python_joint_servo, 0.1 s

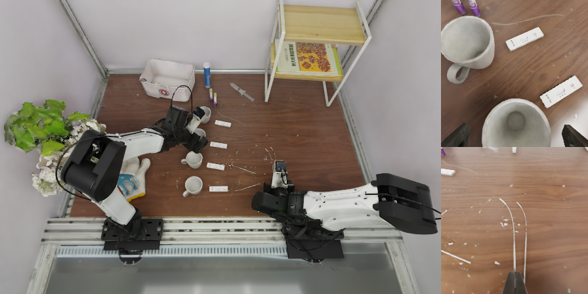R joints 76 64 11 -17 58 64, 177 -190 52, 86 -5 -50, -3 -100 4, 1. L joints -27 95 47 -3 8 11, 347 99 63, 48 -42 -77, -67 -75 -1, 93. Camera -150 15 874, 48 -1 -88, -1 -100 1
right.servo_j([1.331, 1.111, 0.194, -0.289, 1.010, 1.110])
right.gripper.move(0.001)
left.servo_j([-0.477, 1.661, 0.817, -0.056, 0.145, 0.198])
left.gripper.move(0.093)

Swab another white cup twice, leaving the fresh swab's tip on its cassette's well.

right.servo_j([1.332, 1.053, 0.239, -0.383, 1.056, 1.111])
right.gripper.move(0.000)
